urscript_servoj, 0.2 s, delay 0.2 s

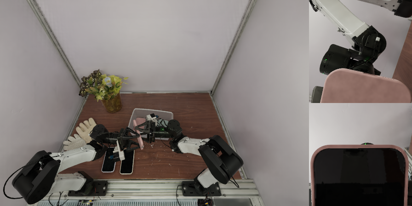R joints 36 87 33 60 -53 96, 220 26 242, 1 100 4, -2 4 -100, 74. L joints -31 74 23 57 67 73, 168 24 243, -14 -99 4, -20 -2 -98, 80. Camera -132 -70 871, 66 1 -75, 0 -100 -2
servoj([0.6249, 1.5263, 0.5680, 1.0539, -0.9288, 1.6780]) # right
rq_move(55) # right
servoj([-0.5469, 1.2928, 0.4098, 0.9916, 1.1715, 1.2708]) # left
rq_move(39) # left

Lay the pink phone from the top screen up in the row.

servoj([0.6248, 1.5271, 0.5693, 1.0544, -0.9287, 1.6782]) # right
rq_move(95) # right
servoj([-0.5469, 1.3030, 0.4035, 1.0202, 1.1723, 1.2547]) # left
rq_move(3) # left
